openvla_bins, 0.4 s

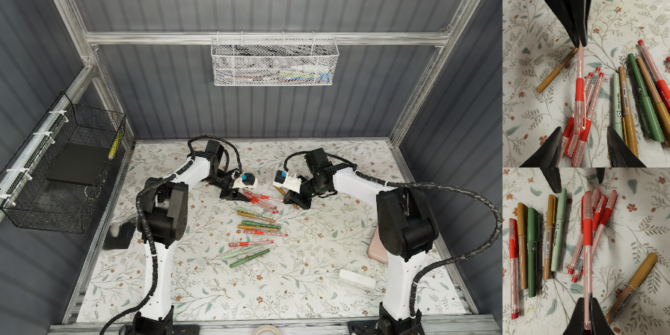R 124 113 969, -59 41 70, 25 -73 64, 8. L -11 90 975, 77 44 47, -23 87 -43, 47. Camera 877, -1 -64 -77

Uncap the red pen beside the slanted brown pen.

128 128 127 128 128 128 11 137 131 128 128 128 128 123
